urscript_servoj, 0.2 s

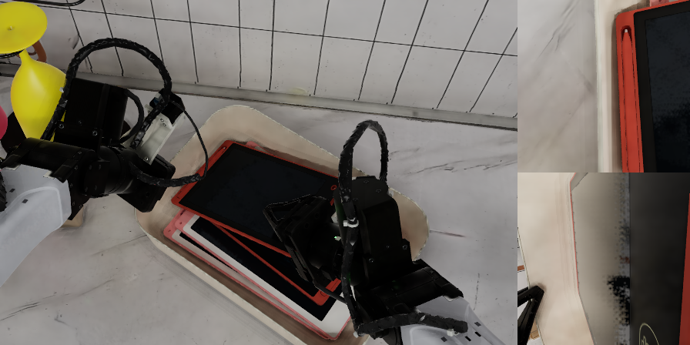R joints 29 123 85 2 -18 76, 479 30 86, 50 65 -58, -34 -47 -82, 44. L joints -7 126 101 -32 12 18, 541 208 77, 49 -27 -82, -48 -88 0, 3. Camera 160 24 766, 50 6 -86, 13 -99 1
servoj([0.5119, 2.1547, 1.4849, 0.0267, -0.3191, 1.3195]) # right
rq_move(135) # right
servoj([-0.1169, 2.1990, 1.7545, -0.5590, 0.2016, 0.3058]) # left
rq_move(246) # left

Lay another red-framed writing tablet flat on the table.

servoj([0.4986, 2.1239, 1.5009, 0.0474, -0.3314, 1.3027]) # right
servoj([-0.1166, 2.1990, 1.7544, -0.5590, 0.2025, 0.3066]) # left
rq_move(255) # left
